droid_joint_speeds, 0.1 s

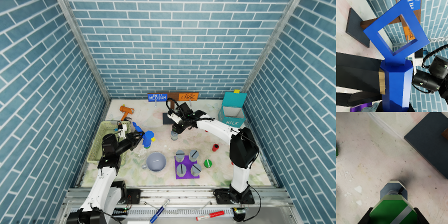R joints 38 111 90 -40 -6 -9, 369 3 131, 32 38 -87, 75 -67 -2, 46. L joints 5 47 19 12 49 -67, 273 201 208, 69 -70 -18, -2 -26 97, 23. Camera -128 61 883, 64 -1 -77, 0 -100 1

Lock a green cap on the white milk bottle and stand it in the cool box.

[0.03, 0.03, -0.07, 0.12, 0.01, 0.00, 1.00, 0.00, 0.00, 0.00, 0.00, 0.00, 0.00, 1.00]
